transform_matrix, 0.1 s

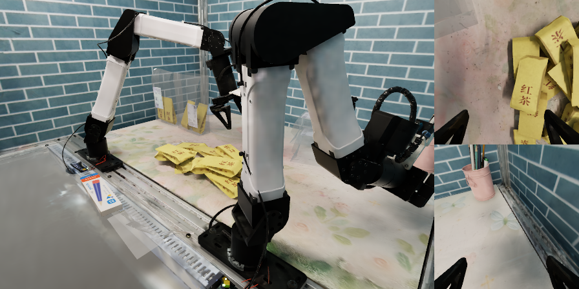R 347 -468 96, 89 -26 -37, -31 -95 -10, 92. L 314 -21 138, 13 -29 -95, -99 -5 -12, 90. Camera -292 -502 377, 67 63 -39, 68 -73 0
right matrix: 0.327 -0.311 0.892 0.347 -0.201 -0.946 -0.256 -0.468 0.923 -0.095 -0.372 0.096; gripper: 0.092
left matrix: 0.012 -0.992 0.128 0.314 -0.955 -0.049 -0.291 -0.021 0.295 -0.119 -0.948 0.138; gripper: 0.090

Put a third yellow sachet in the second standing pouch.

right matrix: 0.328 -0.311 0.892 0.347 -0.200 -0.946 -0.256 -0.468 0.923 -0.094 -0.372 0.096
left matrix: -0.116 -0.991 -0.065 0.287 -0.980 0.125 -0.157 -0.035 0.164 0.046 -0.985 0.101
